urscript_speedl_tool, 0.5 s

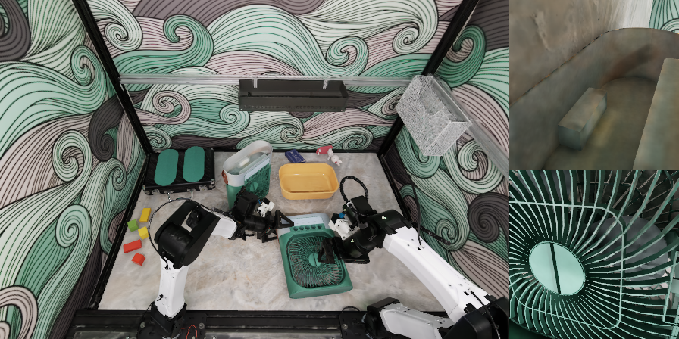R 251 761 284, -35 94 -2, 93 35 11, 93. L 115 832 417, 92 38 -2, 38 -92 4, 88. Camera 884, 1 76 65, 100 -1 0

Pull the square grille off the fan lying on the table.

speedl(in_tool([0.002, 0.012, 0.035, -0.01, 0.01, 0.00]), a=5) # right
rq_move(0) # right
speedl(in_tool([0.000, 0.000, 0.000, 0.00, 0.00, 0.00]), a=5) # left
rq_move(28) # left
